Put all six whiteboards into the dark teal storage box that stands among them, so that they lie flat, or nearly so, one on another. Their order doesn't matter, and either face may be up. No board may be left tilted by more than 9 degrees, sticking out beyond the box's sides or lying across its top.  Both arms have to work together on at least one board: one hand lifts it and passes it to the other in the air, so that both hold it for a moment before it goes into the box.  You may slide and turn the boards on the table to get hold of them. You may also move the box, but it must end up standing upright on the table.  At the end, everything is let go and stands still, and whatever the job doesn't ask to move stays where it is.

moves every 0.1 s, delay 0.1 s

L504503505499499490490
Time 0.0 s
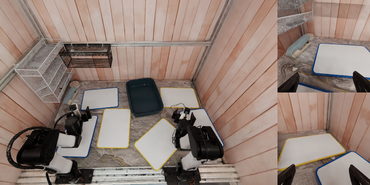C550 R576699366537512592593497464094 L398696370483520596598493519095

L509506510498498480490
L516512517496495464475
L522515523495492453480
L525523522492486443471
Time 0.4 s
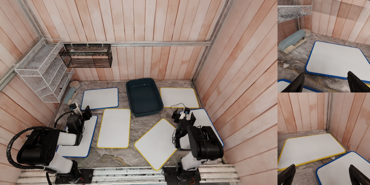C550 R576699366537512592593497464094 L402697374486525596595475520071

L526531519488482438481
L527535514486477436471
L526537511485473436480
L525539507485470440478
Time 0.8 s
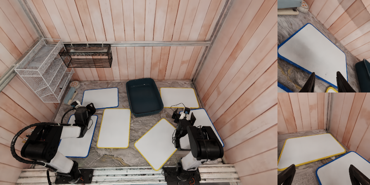C550 R576699366537512592593497464094 L412702381493539592563430534034

L524540503485468444488
L517541499488471455493
L511540497490475465500
L503529497493482478500
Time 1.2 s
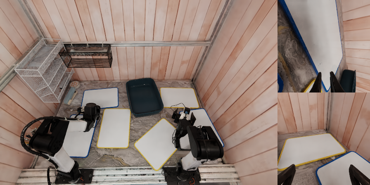C550 R576699366537512592593497464094 L421713384496554584511417554017

L499516499497488488500
L498505502500492494500
L499504503501495498500
L499506504501497499500
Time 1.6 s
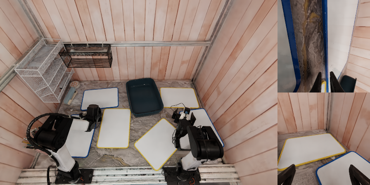C550 R576699366537512592593497464094 L421719382495559580493420559017

L499506504
L499505504
L499506503
L499508501
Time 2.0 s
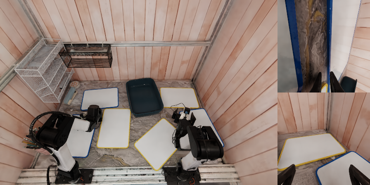C550 R576699366537512592593497464094 L421720383495559581492419558016

L498510500
L498510499
L498510497498498501500
L498510496497498501500
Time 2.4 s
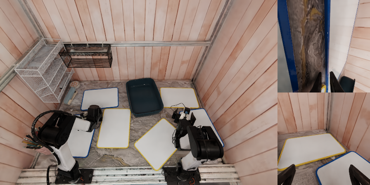C550 R576699366537512592593497464094 L421720384495556582491418556016

L498510496497498501500
L497510495496498502500
L498510495496498502500
L498510495496499502500
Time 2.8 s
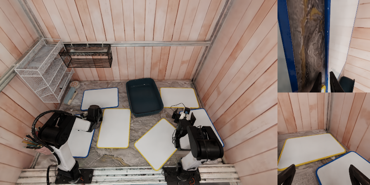C550 R576699366537512592593497464094 L421720384495556583491417556016

L498509496496499501500
L498509496496500501500
L498509495496500501500
L498509495496500501500
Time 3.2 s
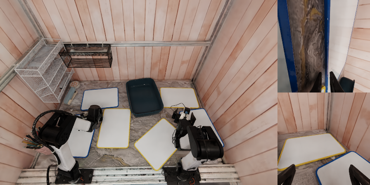C550 R576699366537512592593497464094 L421720384493556583491417555016

L498509495496500501500
L498508495497500501500
L499507496
L499507496
L499506496
L499506496
L500506496
L500507496
L500506496
L499506496
L499507495497500500500
L499507495497500500500
L499505503497501500500
L497504511496502500500
L497504516496502500500
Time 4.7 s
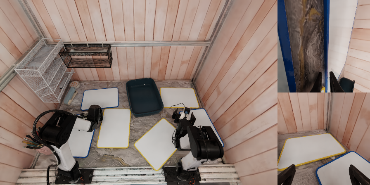C550 R576699366537512592593497464094 L421720385493556583491417555016

L495504517497503500500
L495504516497504500500
L495504516498504500500
L496504516498504500500
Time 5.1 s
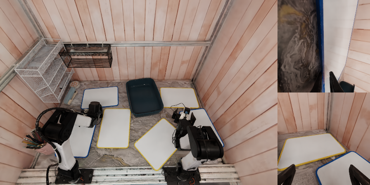C550 R576699366537512592593497464094 L420720392493557582491418556015

L496504516498504500500
L496504516498504500500
L495504517498504500500
L495505517498505500500
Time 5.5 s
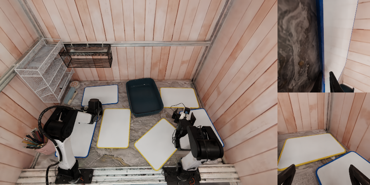C550 R576699366537512592593497464094 L419720397494557582492418556015

L495505517498505500500
L495505516498505500500
L495505516497505500500
L495505516497504500500
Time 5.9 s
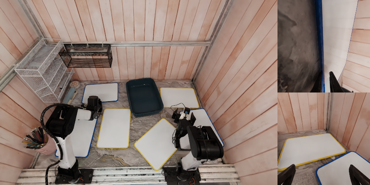C550 R576699366537512592593497464094 L417720404496557582493418556015

L495505517498504500500
L495505516498505500500
L495505516498505500500
L495506516498505500500
